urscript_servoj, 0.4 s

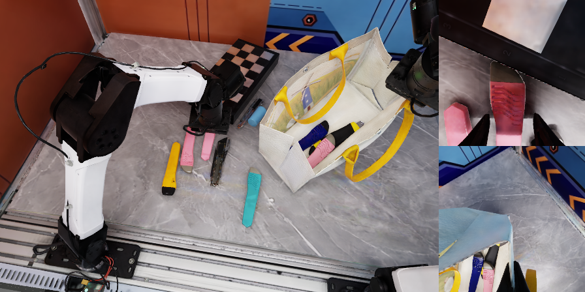R joints 13 82 92 -71 24 42, 332 -299 281, 53 -31 -79, -56 -83 -5, 4. L joints -32 117 82 -42 -9 -33, 375 104 24, 27 2 -96, 4 -100 -1, 49. Camera -120 3 687, 55 9 -83, 16 -99 0
servoj([0.2354, 1.4304, 1.5971, -1.2362, 0.4265, 0.7314]) # right
rq_move(245) # right
servoj([-0.5509, 2.0410, 1.4232, -0.7291, -0.1579, -0.5793]) # left
rq_move(124) # left

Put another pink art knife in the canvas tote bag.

rq_move(255) # right
servoj([-0.5435, 2.0408, 1.3988, -0.7117, -0.1449, -0.5749]) # left
